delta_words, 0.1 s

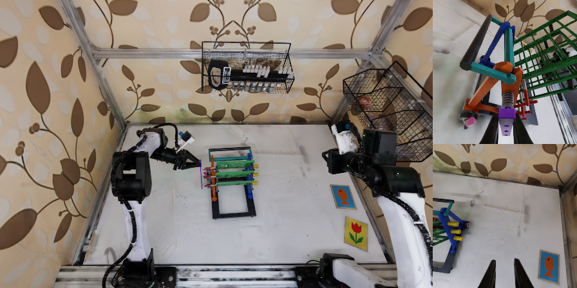R 355 578 430, -14 64 76, 98 0 18, 19. L -80 749 514, 95 30 -11, 7 -52 -85, 15. Camera 898, 0 77 63, 100 0 0

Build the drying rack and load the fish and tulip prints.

R right 0 open 1 L right 4 up 2 cw 1 close 15
